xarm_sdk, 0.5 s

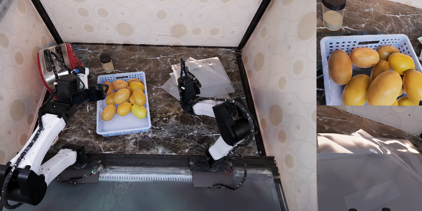R 400 -219 113, 87 -24 -43, -7 -93 37, 24. L 291 226 201, 75 -32 -58, -14 -93 33, 95. Camera -180 -44 940, 46 -1 -89, 1 -100 2
right.set_servo_cartesian([400.0, -219.0, 112.6, 139.1, -55.2, 31.4])
right.set_gripper_position(211)
left.set_servo_cartesian([291.1, 225.7, 201.0, 150.0, -48.1, 15.0])
left.set_gripper_position(850)

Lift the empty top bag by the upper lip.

right.set_servo_cartesian([409.0, -173.9, 99.2, 123.2, -34.9, 45.1])
right.set_gripper_position(209)
